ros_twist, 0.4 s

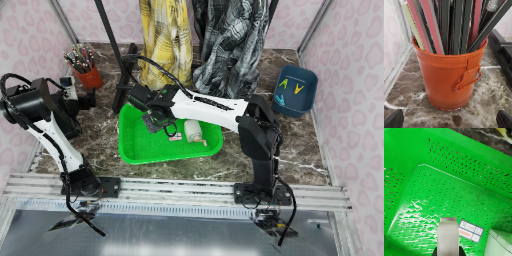R 212 76 134, 30 18 -93, 55 -83 2, 17. L 389 424 72, 97 0 -23, 0 -100 1, 93. Camera -188 -47 857, 47 0 -88, 4 -100 2

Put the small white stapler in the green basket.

right_twist: {linear: {x: 0.006, y: 0.087, z: -0.096}, angular: {x: 0.00, y: 0.01, z: -0.04}}
right_gripper: {position: 0.000}
left_twist: {linear: {x: 0.000, y: 0.000, z: 0.000}, angular: {x: 0.00, y: 0.00, z: 0.00}}
left_gripper: {position: 0.094}
